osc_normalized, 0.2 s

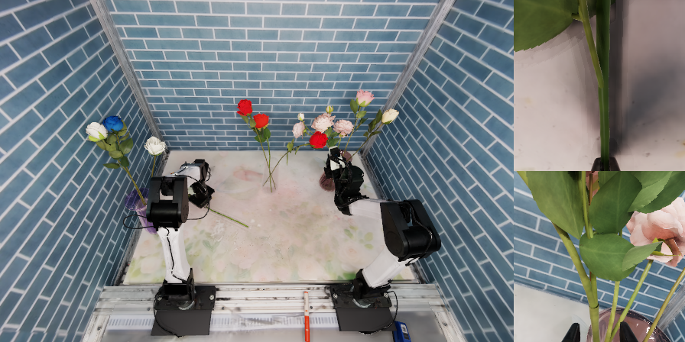R 487 -271 239, 100 -1 1, -1 -93 38, 28. L 379 298 19, -2 -1 -100, 81 -58 -1, 4. Camera -145 73 876, 65 -2 -76, -1 -100 1

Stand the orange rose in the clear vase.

[-0.167, -0.005, 0.008, 0.010, 0.007, 0.001, 0.38, 0.006, -0.003, 0.177, 0.000, -0.005, 0.000, 1.00]
